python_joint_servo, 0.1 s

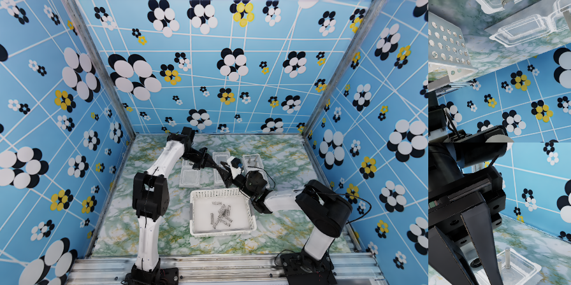R joints 39 102 40 64 -3 1, 374 3 201, 75 67 2, 67 -75 -2, 30. L joints -19 126 115 -68 55 -81, 392 29 181, -17 -80 -57, 87 -39 29, 11. Camera -74 84 878, 66 -7 -75, -10 -99 1
right.servo_j([0.677, 1.789, 0.695, 1.115, -0.058, 0.024])
right.gripper.move(0.030)
left.servo_j([-0.327, 2.207, 2.012, -1.188, 0.961, -1.417])
left.gripper.move(0.011)

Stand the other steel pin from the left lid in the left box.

right.servo_j([0.685, 1.790, 0.703, 1.087, -0.043, 0.024])
right.gripper.move(0.031)
left.gripper.move(0.000)
